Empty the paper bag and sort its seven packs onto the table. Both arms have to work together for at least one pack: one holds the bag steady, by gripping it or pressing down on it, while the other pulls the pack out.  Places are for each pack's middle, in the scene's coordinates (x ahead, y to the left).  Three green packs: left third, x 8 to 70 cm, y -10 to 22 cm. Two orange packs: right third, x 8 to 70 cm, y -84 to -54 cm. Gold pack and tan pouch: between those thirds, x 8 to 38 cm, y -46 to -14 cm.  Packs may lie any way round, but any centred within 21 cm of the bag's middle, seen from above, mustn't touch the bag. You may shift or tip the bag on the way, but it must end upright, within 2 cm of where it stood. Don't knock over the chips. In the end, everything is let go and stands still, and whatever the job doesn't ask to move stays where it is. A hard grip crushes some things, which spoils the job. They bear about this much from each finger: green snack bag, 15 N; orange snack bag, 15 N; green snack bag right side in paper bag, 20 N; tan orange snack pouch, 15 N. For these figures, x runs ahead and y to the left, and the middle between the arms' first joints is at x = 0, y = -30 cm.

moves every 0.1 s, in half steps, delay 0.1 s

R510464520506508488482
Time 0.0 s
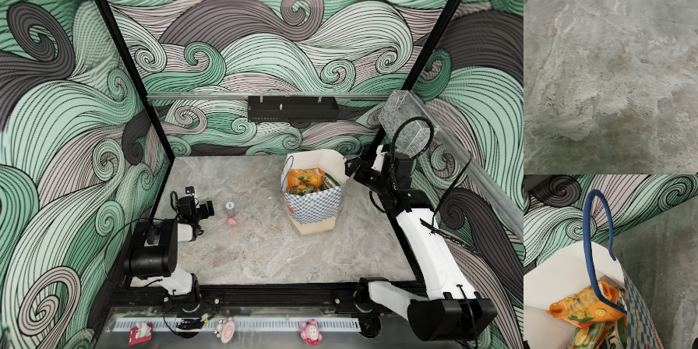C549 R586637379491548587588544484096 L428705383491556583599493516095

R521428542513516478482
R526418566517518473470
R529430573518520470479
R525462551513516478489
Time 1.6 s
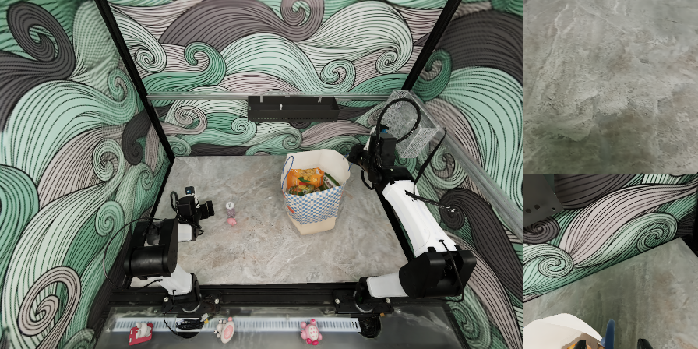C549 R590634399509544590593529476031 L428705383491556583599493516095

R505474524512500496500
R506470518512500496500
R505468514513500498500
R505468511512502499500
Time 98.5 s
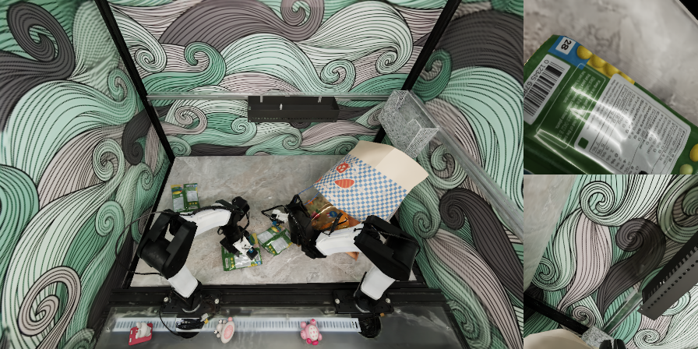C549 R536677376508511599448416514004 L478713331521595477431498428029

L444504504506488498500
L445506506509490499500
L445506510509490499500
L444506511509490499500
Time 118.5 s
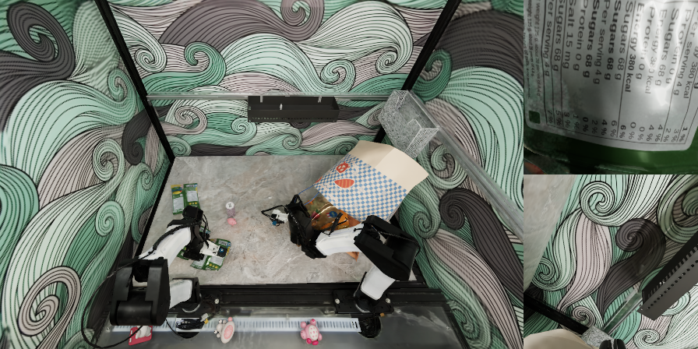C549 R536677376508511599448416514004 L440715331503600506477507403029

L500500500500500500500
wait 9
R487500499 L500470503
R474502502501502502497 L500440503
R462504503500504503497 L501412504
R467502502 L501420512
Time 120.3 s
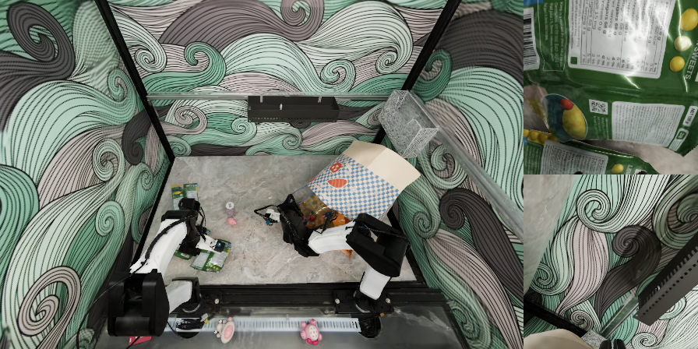C549 R529677377509511599448416514004 L439700331502600505477505403029

R468504501500506503497 L502426523514498492500
R466506500500508503497 L501428532522494489500
R466508500498510501497 L502424540529494486500
R461508501498508501497 L508412559537496483500
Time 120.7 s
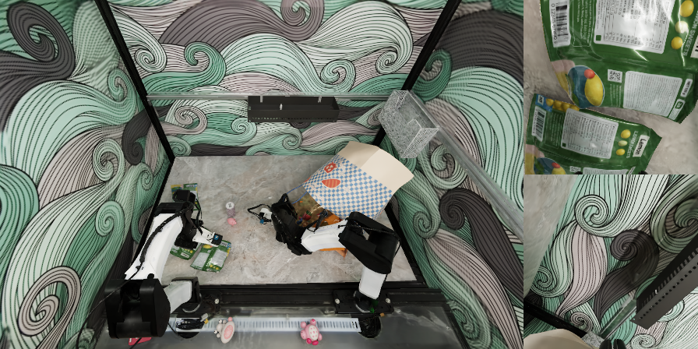C549 R524678378510511599449416515004 L438691333502600509480509402029

R464506502498510501497 L512412563539496482500
R467506502500512500497 L511410566537496480500
R460508502500512500497 L513430552530500483500
R454508501499512498497 L513450538522502486500
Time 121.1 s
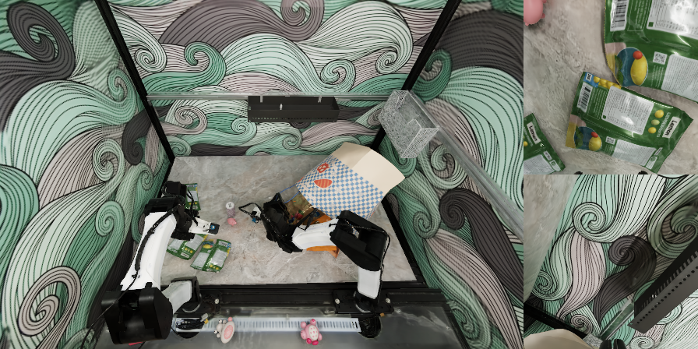C549 R517678379512511599450415516004 L437681340506597523485523404029

R469506491503510500497 L516468525517504490500
R486502481505504504497 L515472524516504491500
R515502469508500504497 L512472523514504492500
R535502467511498505497 L512472523514504492500
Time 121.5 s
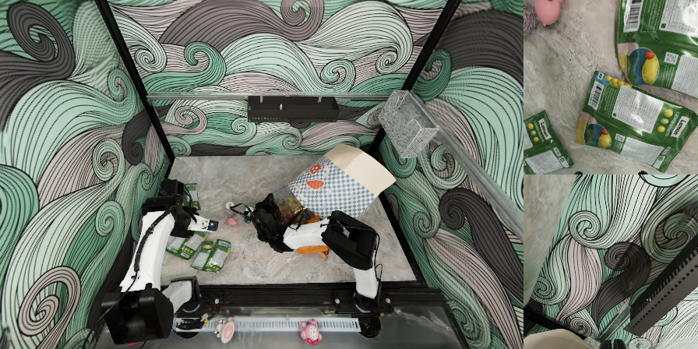C549 R510678378512510599452414515004 L437679341508596525486526404029

R550496466512496506497 L509474523515502494500
R548476467515492514497 L506480518512502496500
R544460473514490519497 L504488512508500497500
R542458477513488521497 L500494507
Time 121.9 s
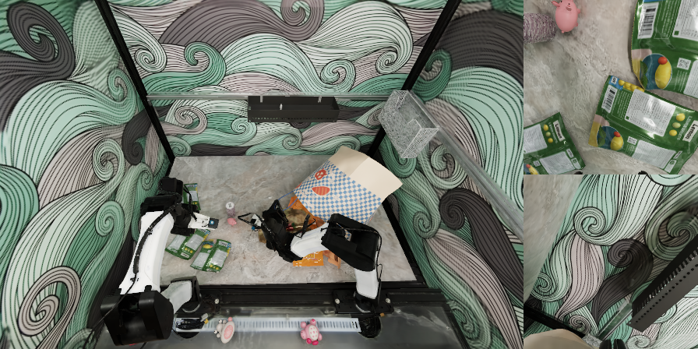C549 R517682373509508599449415511003 L439676343512595529485531406029

R543468481509488516497 L501496504
R545478484508488511497
R550484491506490508497
R554486495503490508497
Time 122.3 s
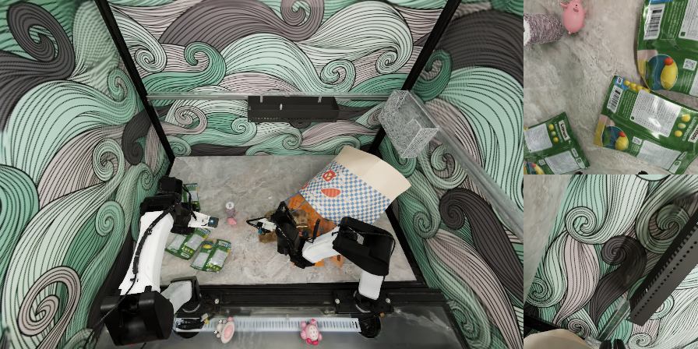C549 R523679369501505600452412505003 L439676344512594531485533407029

R536484498503494508497
R530484498503492508497
R528488497502492506497
R535494497500492503497
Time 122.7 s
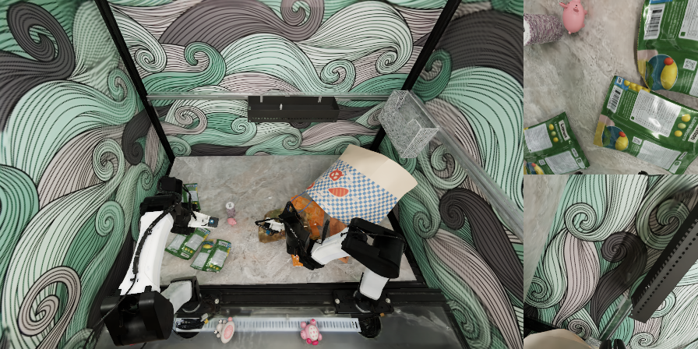C549 R529679369498505600453412503003 L439676344512594531485533407029

R527490500
R522490499
R519494499500496503497
R525498497498496501497
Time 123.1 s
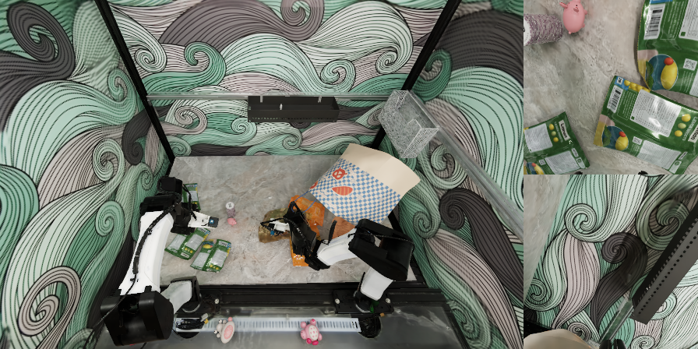C549 R532678369495505600454411502003 L439676344512594531485533407029

R529494499500496503497
R527498500
R522500499498496501497
R514500499
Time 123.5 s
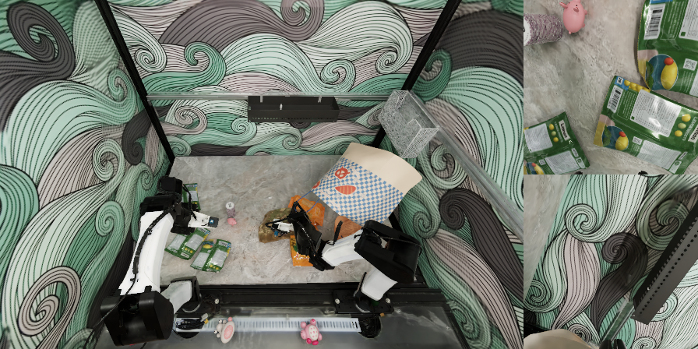C549 R535678368493506600454411502003 L439676344512594531486533407029

R512496499
R509498499
R512500499
R512500499
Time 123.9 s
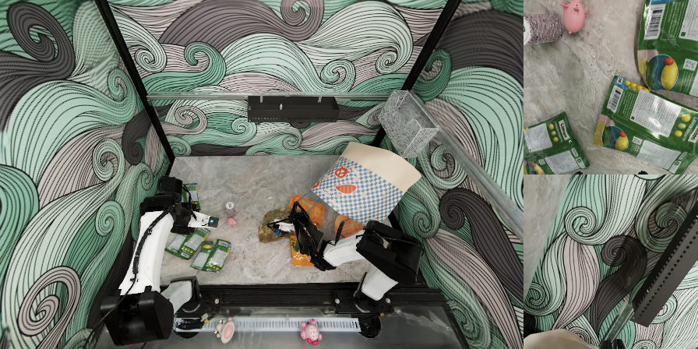C549 R535678368491506599454411501003 L439676344512594531486533407029

R512500499
R507500500
R504502499
hold
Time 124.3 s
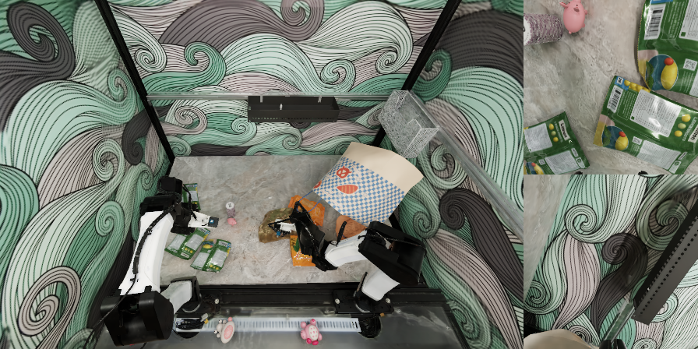C549 R536678368491506599454411501003 L439676344512594531486533407029

hold
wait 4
R489484505496496505497
R480468510495490511497
R471452514493486518497
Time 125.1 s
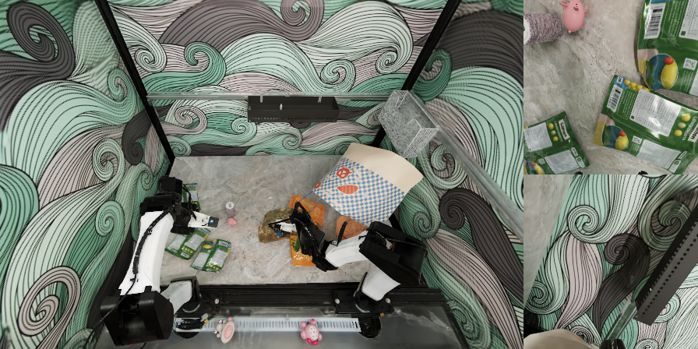C549 R537678368491507599455411502003 L439676344512594531486533407029

R460442517493482520497
R457446516490482520497
R460452517487480517497
R464448519486484518497
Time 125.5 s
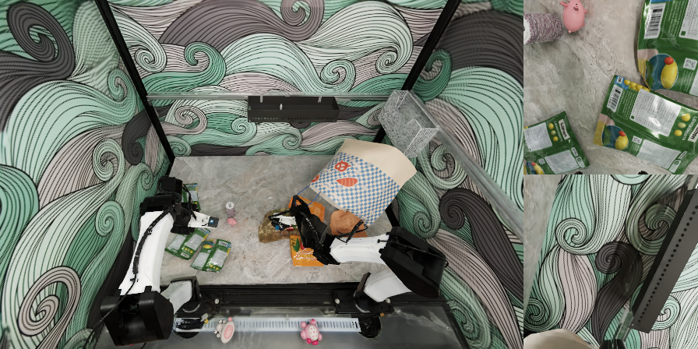C549 R533669371484508598465406502003 L439676344512594531486533407029

R468440521484488519497
R472430523485494523497
R476424525483496525497
R483422525482498526497
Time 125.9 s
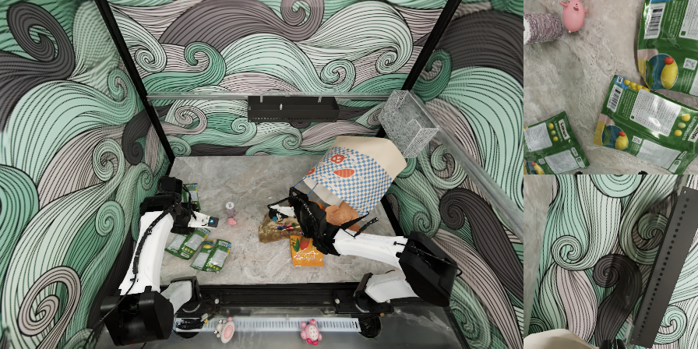C549 R529659374478513597475403507003 L439676344512594531486533407029

R489422525482500526497
R496416525484502529497
R502414526486504532497
R513406528491508539497
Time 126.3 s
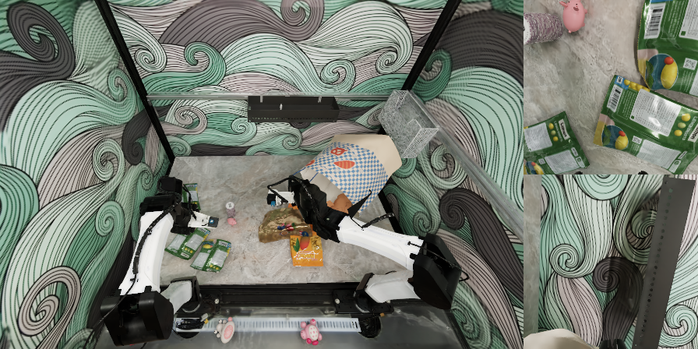C549 R528647379477518596488402515003 L439676344512594531486533407029

R521400529495510544497
R528396529500512547497
R532392526501512549497
R535388521505512551497
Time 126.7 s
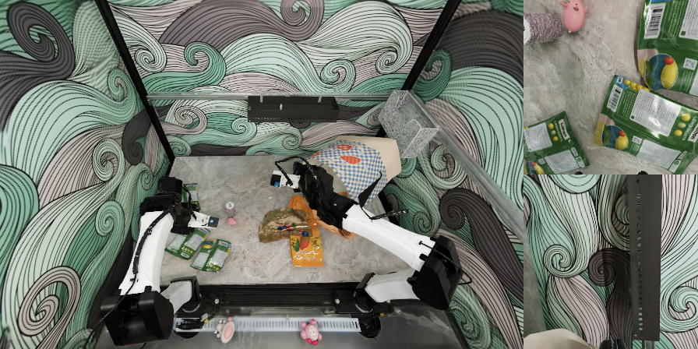C549 R532635384480517597508402519003 L439676344512594531486533407029

R537382520506512552497
R542382517509512553497
R542378514509512553497
R528410507507508540497
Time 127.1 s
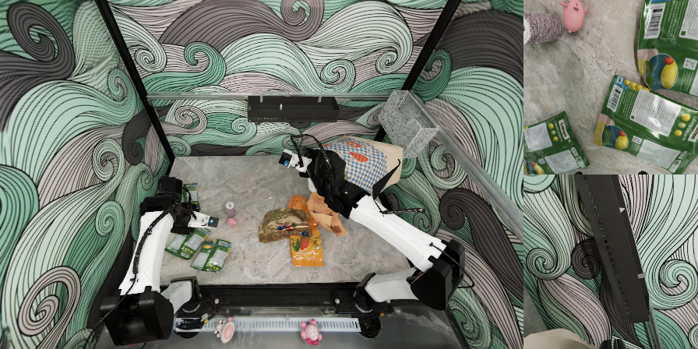C549 R539620388486512598531406516003 L439676344512594531486533407029

R511440502506502528497
R499470498503498515497
R494478499503498510497
R496474498506498508497
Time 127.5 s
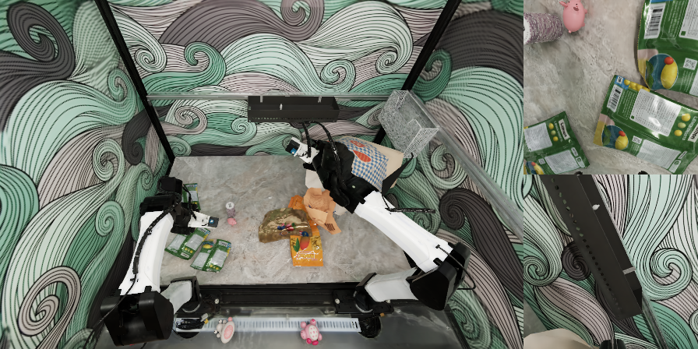C549 R542614389488510599541410515003 L439676344512594531486533407029

R497470500507500510497
R497470500509500509497
R497472500508500507497
R497480500505500504497
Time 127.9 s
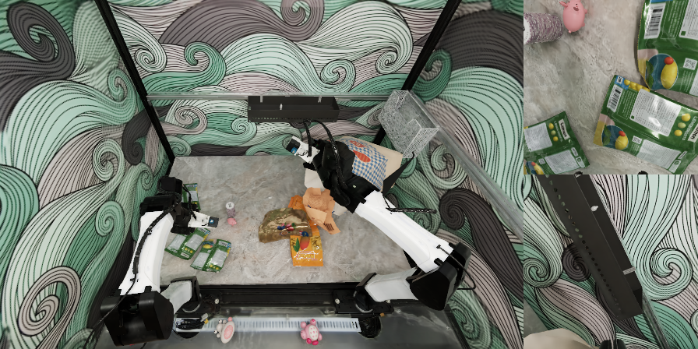C549 R542613389487510599543411514003 L439676344512594531486533407029

R496486501
R496492501
R497498502
hold
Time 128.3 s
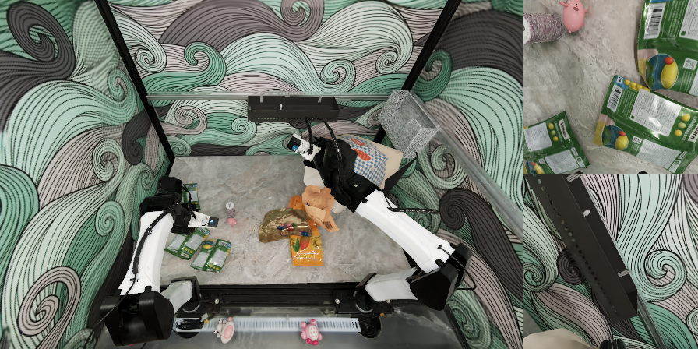C549 R542610389487508599545411513003 L439676344512594531486533407029

R497504502
R497504502
R498504501
R500504503
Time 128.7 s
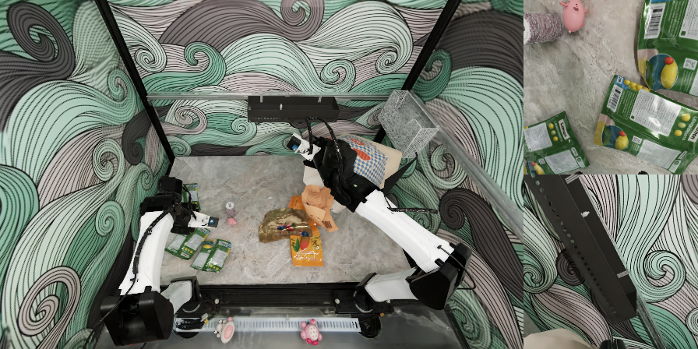C549 R542610389487507599545411512003 L439676344512594531486533407029

hold
hold
R499480496501498502497 L529498496504500492505
R500460493 L560494494507500482505
R500444490501496502497 L583494491510500476500
